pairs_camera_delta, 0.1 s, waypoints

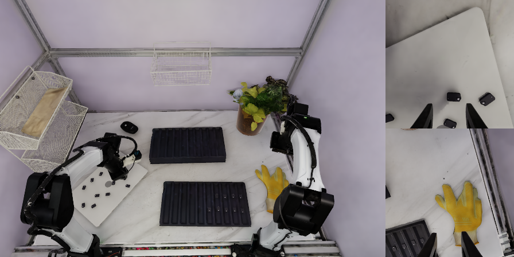R 344 84 828, 8 39 92, 96 22 -18, 27. L -315 203 933, 8 53 84, 54 69 -49, 33. Camera 905, 0 -63 -77

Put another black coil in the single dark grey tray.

R: position x=-1 y=+1 z=+0 rotation rx=+0.2 ry=+0.0 rz=-0.3 grip=-1 | L: position x=+0 y=+5 z=+3 rotation rx=+0.3 ry=-0.2 rz=+0.4 grip=+1
